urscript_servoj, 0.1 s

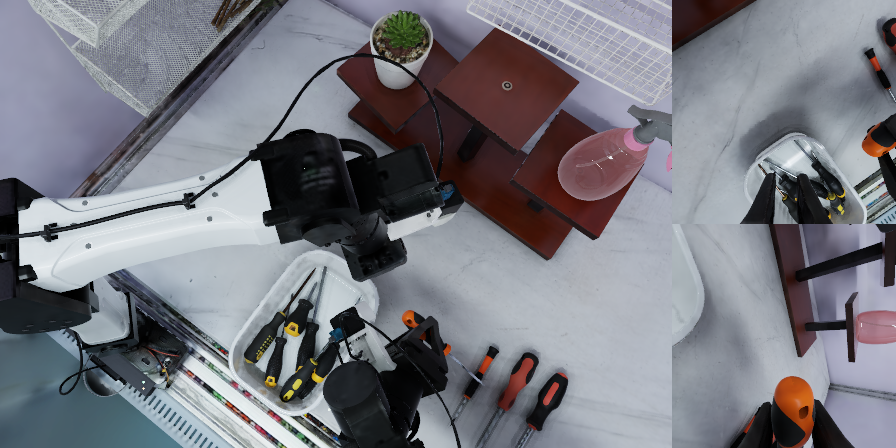R joints 62 76 39 -8 49 -37, 256 -80 147, 87 6 -48, 48 -25 84, 26. L joints -41 104 103 -69 3 -6, 307 27 204, 21 -26 -94, -60 -80 9, 17. Camera 148 -5 759, 26 17 -95, 57 -82 0
servoj([1.0809, 1.3226, 0.6757, -0.1395, 0.8518, -0.6384]) # right
rq_move(184) # right
servoj([-0.7118, 1.8166, 1.7907, -1.2036, 0.0527, -0.0977]) # left
rq_move(209) # left

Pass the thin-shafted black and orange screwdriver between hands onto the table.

servoj([0.9591, 1.4541, 0.8871, -0.6606, 0.6568, -0.0522]) # right
rq_move(255) # right
servoj([-0.6733, 1.6927, 1.6935, -1.2224, -0.1374, -0.2885]) # left
